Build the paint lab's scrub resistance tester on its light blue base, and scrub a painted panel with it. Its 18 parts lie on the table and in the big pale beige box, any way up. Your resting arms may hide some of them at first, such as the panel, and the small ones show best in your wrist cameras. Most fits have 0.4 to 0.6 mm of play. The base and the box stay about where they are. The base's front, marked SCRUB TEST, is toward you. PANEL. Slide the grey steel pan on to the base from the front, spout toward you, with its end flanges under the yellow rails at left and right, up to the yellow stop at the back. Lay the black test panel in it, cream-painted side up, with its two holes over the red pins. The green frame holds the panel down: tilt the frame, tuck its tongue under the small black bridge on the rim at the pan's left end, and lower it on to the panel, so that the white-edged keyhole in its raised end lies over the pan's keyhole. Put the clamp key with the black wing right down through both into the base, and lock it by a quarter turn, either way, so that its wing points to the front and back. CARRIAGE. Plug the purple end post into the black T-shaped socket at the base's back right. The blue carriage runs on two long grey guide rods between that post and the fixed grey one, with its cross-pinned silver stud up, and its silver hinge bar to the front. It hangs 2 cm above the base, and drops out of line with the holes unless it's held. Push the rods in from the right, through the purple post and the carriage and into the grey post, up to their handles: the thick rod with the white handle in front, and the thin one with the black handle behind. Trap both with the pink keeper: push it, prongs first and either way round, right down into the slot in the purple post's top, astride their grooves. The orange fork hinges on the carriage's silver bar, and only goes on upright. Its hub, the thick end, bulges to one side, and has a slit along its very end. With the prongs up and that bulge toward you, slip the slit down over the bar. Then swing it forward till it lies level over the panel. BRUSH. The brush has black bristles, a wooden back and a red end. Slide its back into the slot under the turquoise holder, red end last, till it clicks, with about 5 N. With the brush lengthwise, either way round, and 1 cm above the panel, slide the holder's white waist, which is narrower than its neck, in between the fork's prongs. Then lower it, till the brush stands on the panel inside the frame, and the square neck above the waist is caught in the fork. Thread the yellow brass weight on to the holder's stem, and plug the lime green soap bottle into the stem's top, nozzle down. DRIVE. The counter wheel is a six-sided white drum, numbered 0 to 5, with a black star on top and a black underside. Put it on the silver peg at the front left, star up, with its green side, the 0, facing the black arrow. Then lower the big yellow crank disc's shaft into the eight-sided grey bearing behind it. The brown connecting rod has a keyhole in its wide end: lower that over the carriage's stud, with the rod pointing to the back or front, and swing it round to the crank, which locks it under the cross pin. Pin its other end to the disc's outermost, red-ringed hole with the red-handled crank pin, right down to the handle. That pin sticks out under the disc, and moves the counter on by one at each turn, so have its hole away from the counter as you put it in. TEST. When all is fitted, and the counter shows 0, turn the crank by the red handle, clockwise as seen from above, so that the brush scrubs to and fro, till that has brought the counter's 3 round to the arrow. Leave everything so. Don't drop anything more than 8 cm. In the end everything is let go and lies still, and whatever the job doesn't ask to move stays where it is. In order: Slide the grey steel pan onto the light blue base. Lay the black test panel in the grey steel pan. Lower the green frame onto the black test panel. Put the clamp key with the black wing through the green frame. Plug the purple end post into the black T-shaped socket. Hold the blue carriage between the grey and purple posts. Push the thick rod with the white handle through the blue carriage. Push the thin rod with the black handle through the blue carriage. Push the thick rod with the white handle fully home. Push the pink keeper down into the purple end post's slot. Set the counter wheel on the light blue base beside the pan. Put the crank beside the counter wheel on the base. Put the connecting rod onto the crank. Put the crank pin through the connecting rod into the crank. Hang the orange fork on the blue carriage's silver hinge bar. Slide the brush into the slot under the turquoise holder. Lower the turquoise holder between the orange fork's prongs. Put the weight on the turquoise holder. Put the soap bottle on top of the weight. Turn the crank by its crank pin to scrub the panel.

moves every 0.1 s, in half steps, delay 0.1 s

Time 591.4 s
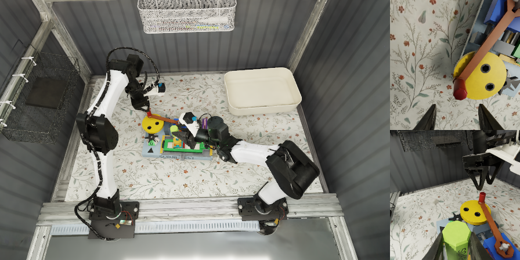C560 R469690360407513534535506593031 L436699397518598504526499403046

R508472514511508517490
R506462511513506516490
R504456507513504516490
R503456505513504516490
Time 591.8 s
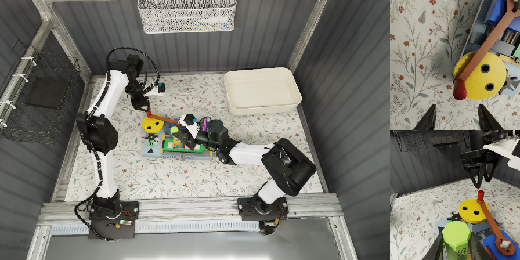C560 R469692361408511537538507592031 L436699397518598504526499403046

R505456504512504514490
R505458504512502514490
R504460503511502512490
R504462503511502512490
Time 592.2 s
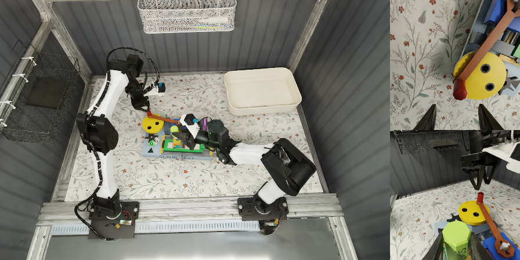C560 R470691361408509537538507592031 L436699397518598504526499403046

R503468501509502509490
R503474501506502508490
R503480501505500504490
R502488499
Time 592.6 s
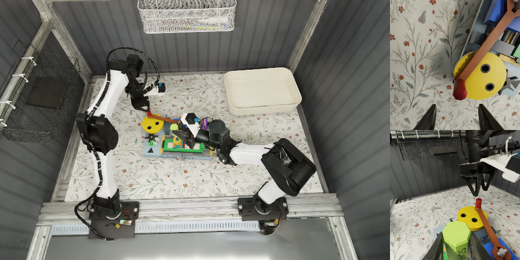C560 R470688362408504538539505592031 L436699397518598504526499403046

R502496499
hold
hold
hold
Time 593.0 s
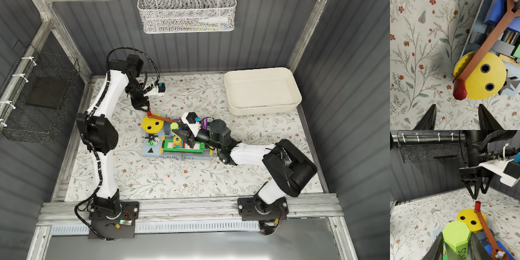C560 R470686362408503539539505592031 L436699397518598504526499403046

R500514500
R501522502501500502490
R501524502
R499528503
R496528502
R496526502
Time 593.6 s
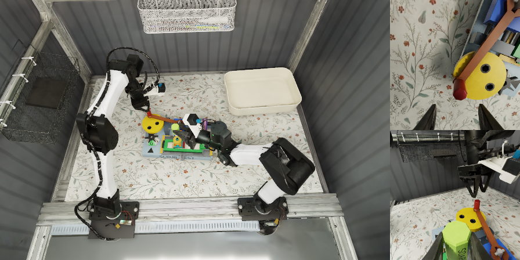C560 R471688362408502539539504592031 L436699397518598504526499403046

R496530502
R498532501
R497530499
R497524499
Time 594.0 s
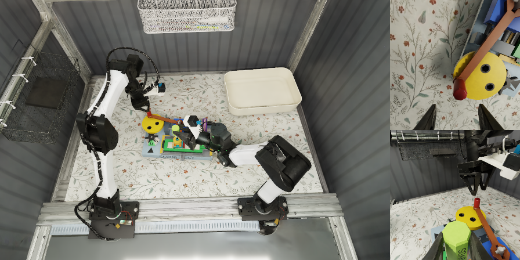C560 R471691362408501539539504592031 L436699397518598504526499403046

R496516500
R496514500
R496516500
R496518500
